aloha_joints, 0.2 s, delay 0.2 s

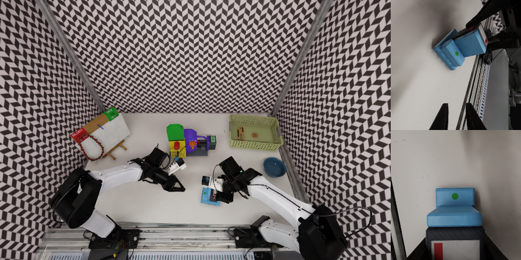R joints 33 66 38 -42 -17 -43, 170 -137 75, 8 41 -91, 98 -20 0, 54. L joints -34 91 47 -23 52 1, 185 23 92, -25 -79 -57, -61 -33 72, 20. Camera -111 -40 878, 63 0 -78, -1 -100 0
[-0.588, 1.591, 0.820, -0.405, 0.901, 0.022, 0.21, 0.569, 1.159, 0.659, -0.739, -0.299, -0.759, 0.58]

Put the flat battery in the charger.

[-0.588, 1.591, 0.820, -0.405, 0.901, 0.022, 0.21, 0.568, 1.184, 0.630, -0.733, -0.285, -0.762, 0.52]
